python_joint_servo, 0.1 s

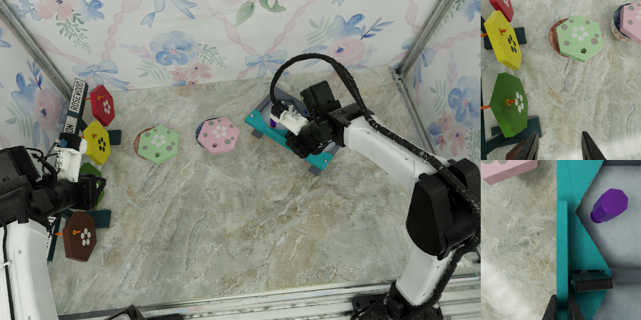R joints 21 111 88 -40 -12 -24, 430 -112 114, 33 34 -88, 72 -69 1, 9. L joints 24 73 69 -55 23 28, 312 364 227, 59 -17 -79, -22 -97 5, 38. Camera 3 52 853, 47 -2 -88, -9 -100 -2
right.servo_j([0.360, 1.934, 1.529, -0.696, -0.209, -0.415])
right.gripper.move(0.009)
left.servo_j([0.414, 1.270, 1.209, -0.958, 0.399, 0.487])
left.gripper.move(0.038)

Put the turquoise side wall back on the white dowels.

right.servo_j([0.358, 1.935, 1.518, -0.683, -0.209, -0.416])
right.gripper.move(0.022)
